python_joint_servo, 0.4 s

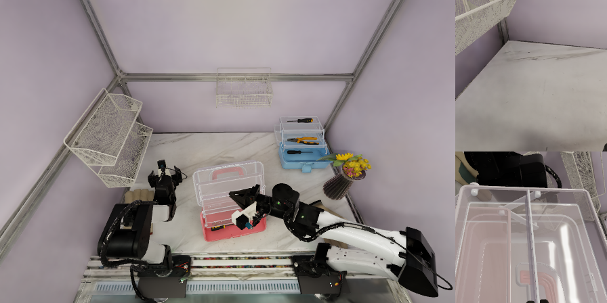R joints 57 63 39 13 -8 -73, 183 38 268, 39 90 -20, 39 4 92, 5. L joints -2 86 19 52 -22 2, 376 354 130, 90 35 -25, 33 -94 -11, 92. Camera -110 63 877, 63 -1 -78, -1 -100 1
right.servo_j([0.996, 1.101, 0.680, 0.219, -0.148, -1.266])
right.gripper.move(0.005)
left.servo_j([-0.034, 1.505, 0.331, 0.901, -0.392, 0.031])
left.gripper.move(0.092)

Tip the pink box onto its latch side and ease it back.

right.servo_j([1.296, 0.993, 0.455, 0.479, 0.223, -1.509])
right.gripper.move(0.000)
